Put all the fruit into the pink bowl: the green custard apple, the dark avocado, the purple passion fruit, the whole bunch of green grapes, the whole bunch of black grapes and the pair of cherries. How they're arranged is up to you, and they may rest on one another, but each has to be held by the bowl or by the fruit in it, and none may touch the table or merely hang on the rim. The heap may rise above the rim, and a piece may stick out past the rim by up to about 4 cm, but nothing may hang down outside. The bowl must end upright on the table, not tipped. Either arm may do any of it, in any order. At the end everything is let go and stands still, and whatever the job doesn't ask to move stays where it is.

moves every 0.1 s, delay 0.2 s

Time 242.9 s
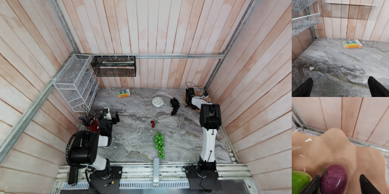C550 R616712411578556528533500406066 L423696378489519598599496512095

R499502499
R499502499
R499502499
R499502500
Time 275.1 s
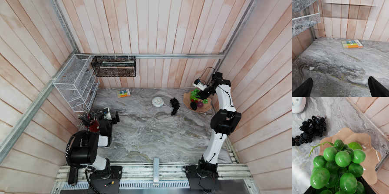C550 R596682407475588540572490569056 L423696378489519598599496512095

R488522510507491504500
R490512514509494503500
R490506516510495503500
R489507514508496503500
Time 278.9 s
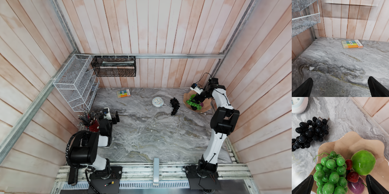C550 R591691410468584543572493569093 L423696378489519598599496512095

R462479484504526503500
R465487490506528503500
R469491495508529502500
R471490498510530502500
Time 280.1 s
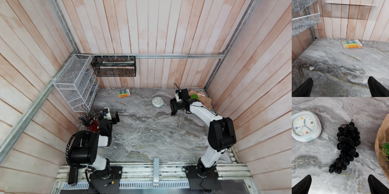C550 R554697394494584555599498514094 L423696378489519598599496512095

R502497508511517500500
R501492509510512500500
R503493510509510499500
R505496509508509499500
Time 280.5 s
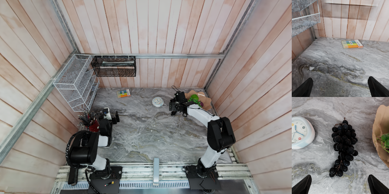C550 R554700394502581559600499498094 L423696378489519598599496512095

R505500508507509499500
R503503506506508498500
R503503507506508498500
R503503507506508498500
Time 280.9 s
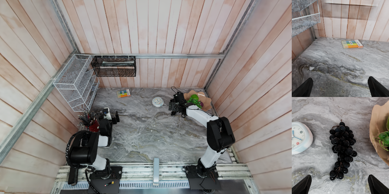C550 R554701395505579561600500491094 L423696378489519598599496512095

R504500507506507498500
R504497507506506498500
R504494507505504498500
R503493506505503498500
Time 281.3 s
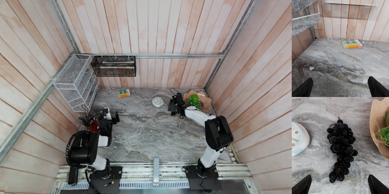C550 R554704395509578562599500487094 L423696378489519598599496512095

R503494506505503498500
R503494506504503498500
R502495505504502498500
R501496503
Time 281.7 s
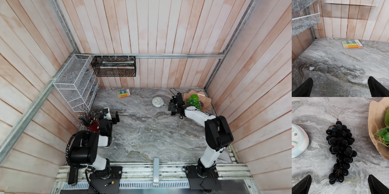C550 R555704396510577563599500484094 L423696378489519598599496512095

R500497502
hold
hold
hold
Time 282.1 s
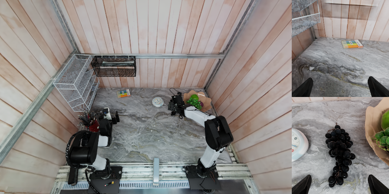C550 R555703397512575565599499483094 L423696378489519598599496512095

hold
R502510507499502500500
R504519514499504500500
R506529522499506500500
R506527526501506501500
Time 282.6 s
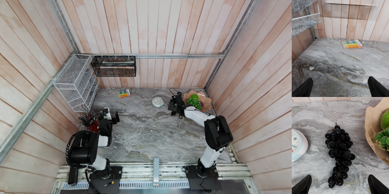C550 R555704397513575565599498483094 L423696378489519598599496512095

R505511525504505502500
R506503525506505503500
R506500525506503503500
R505503525505502502500
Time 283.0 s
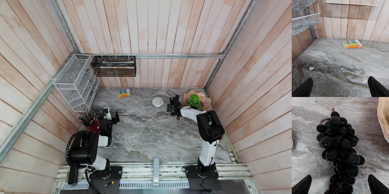C550 R556717401516578561598496479094 L423696378489519598599496512095

R505505521504502502500
R503502516503501501500
R502499515503500501500
R502497515503500501500
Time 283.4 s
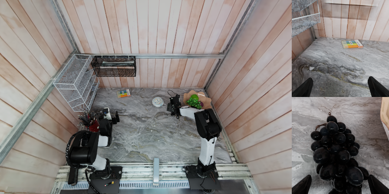C550 R557720405517577562597497477094 L423696378489519598599496512095

R502498515503500502500
R503500514
R503501513
R502499513
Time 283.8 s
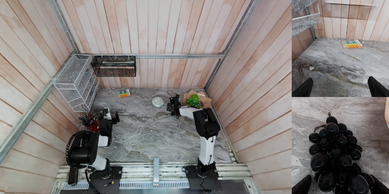C550 R557722406517576563597497477094 L423696378489519598599496512095

R501497512
R500496511502499501495
R500495510502499501495
R501495510502499501490
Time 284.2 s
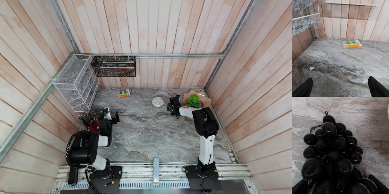C550 R558724407517576563597498476093 L423696378489519598599496512095

R501495509501499501490
R501495509501499501490
R501496507501499501490
R500499502500499501490
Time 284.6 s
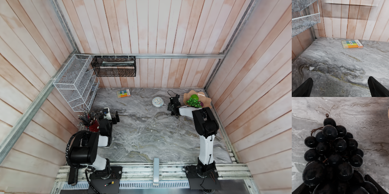C550 R558723409517575564597498476079 L423696378489519598599496512095

R499501500499499500490
R497501499499499500490
R497501499500499500490
R498501499500499500490
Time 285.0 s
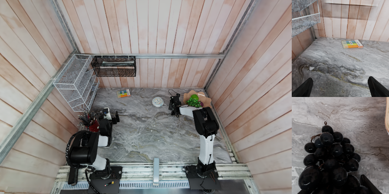C550 R559722410517575564597499476067 L423696378489519598599496512095

R499501499500499500490
R500501499500500500490
R499501499500500500490
R500501499500500500495
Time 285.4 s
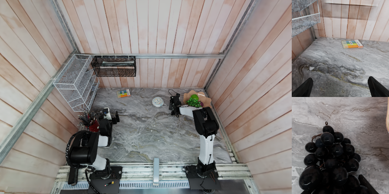C550 R558722410517575564597499477061 L423696378489519598599496512095

R500501499500500501495
R501501499500500500495
R500501499500500500505
hold
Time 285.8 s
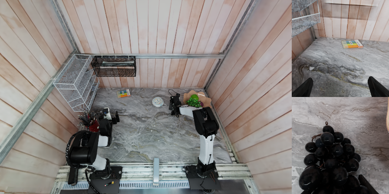C550 R558722410516575564597499477061 L423696378489519598599496512095

hold
hold
hold
hold
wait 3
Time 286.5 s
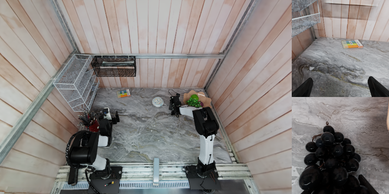C550 R558722410516575565597499477061 L423696378489519598599496512095

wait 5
R501489499
R501478499
R500460499
R500442499499501500500
R500425503500502501500
R499413507502504502500
R500411505502505503500
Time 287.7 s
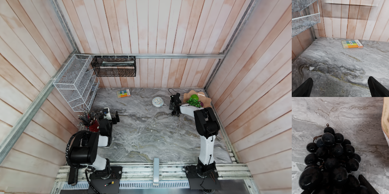C550 R559716409517578560597496477061 L423696378489519598599496512095

R502418500500505502500
R504424494498506502500
R505427492497506501500
R511433492497506501500
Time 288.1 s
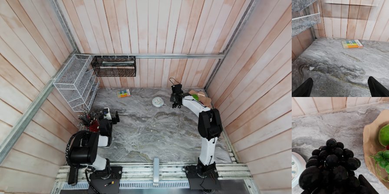C550 R558696413517578560597498475061 L423696378489519598599496512095

R516442493496506501500
R527462494494505500500
R535477495492505500500
R545489496492505500500
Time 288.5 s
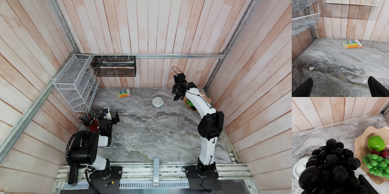C550 R559672414517577561596501471061 L423696378489519598599496512095

R546491499493504500500
R544491501495502500500
R542490503497501500500
R541490504498500501500
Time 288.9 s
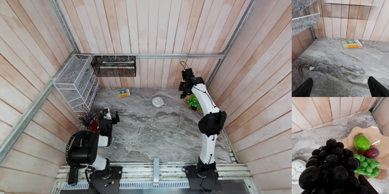C550 R572670414521582554594499465061 L423696378489519598599496512095

R541490505498500501500
R541490506499500501500
R541493506498501501500
R538503503
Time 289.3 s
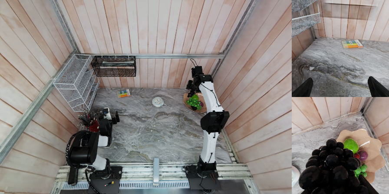C550 R589669416522584550592499461061 L423696378489519598599496512095

R535511503497500501500
R523525500497500501500
R514529503499500501500
R505534505501500501500
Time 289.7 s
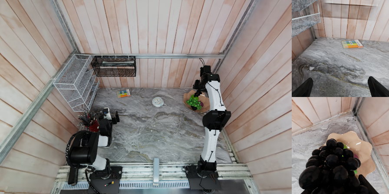C550 R600673417522586546591499459061 L423696378489519598599496512095

R502519509506501500500
R501493513512501499500
R501483516514500499500
R502490514511500499500
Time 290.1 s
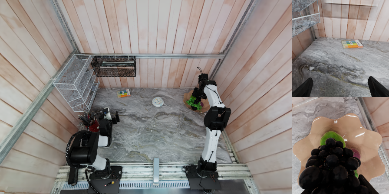C550 R603693415521591535591496458061 L423696378489519598599496512095

R502495512509500499500
R502498510507500500500
R501496506505500500500
R501499505503500500500
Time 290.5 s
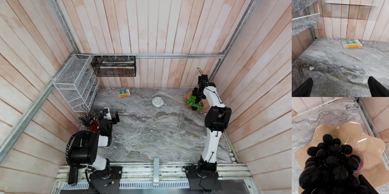C550 R603695418522588543591498458061 L423696378489519598599496512095

R500501504
R500504503
R500507503
R500510503
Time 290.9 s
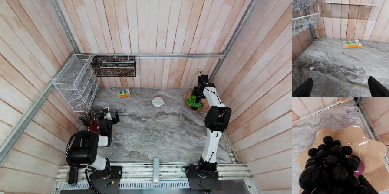C550 R603694420522587545591499458061 L423696378489519598599496512095

R500511502
R500512501498500501526
R499513499497500501526
R499512499497500501517
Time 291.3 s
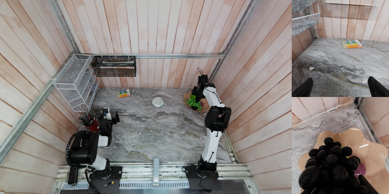C550 R604694421522585547591500458070 L423696378489519598599496512095

R499508499
R499504499
R499503499
R500502500
